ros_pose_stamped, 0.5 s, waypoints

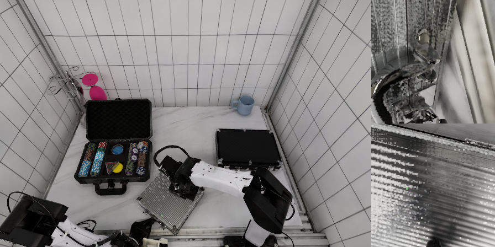R 178 -48 79, 7 8 -99, -42 -90 -10, 0. L 84 85 31, 75 -35 -57, -51 25 -82, 13. Camera -126 -59 881, 65 -1 -76, -1 -100 -1
right_pose: {position: {x: 0.1783, y: -0.0480, z: 0.0789}, orientation: {x: -0.975, y: 0.216, z: -0.026, w: 0.047}}
right_gripper: {position: 0.0000}
left_pose: {position: {x: 0.0837, y: 0.0851, z: 0.0306}, orientation: {x: -0.470, y: 0.750, z: -0.390, w: 0.252}}
left_gripper: {position: 0.0134}

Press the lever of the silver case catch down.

right_pose: {position: {x: 0.1667, y: -0.0637, z: 0.0553}, orientation: {x: -0.977, y: 0.212, z: -0.003, w: 0.001}}
left_pose: {position: {x: 0.0810, y: 0.0887, z: 0.0264}, orientation: {x: -0.468, y: 0.777, z: -0.358, w: 0.223}}
left_gripper: {position: 0.0128}
